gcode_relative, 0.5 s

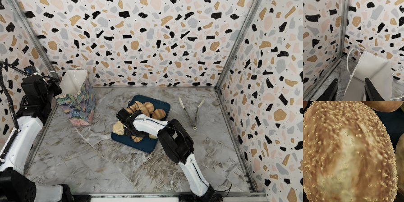R 353 -2 24, 33 -8 -94, -12 -99 4, 92. L 424 397 352, 90 33 -28, 40 -90 20, 40. Camera -137 -64 879, 65 -2 -76, -1 -100 1

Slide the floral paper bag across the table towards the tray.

T1 G91 G1 X0.6 Y0.5 Z0.7 A-0.2 B-0.1 C0.0 S85.9
T2 G91 G1 X0.0 Y0.0 Z0.0 A0.0 B0.0 C0.0 S40.0
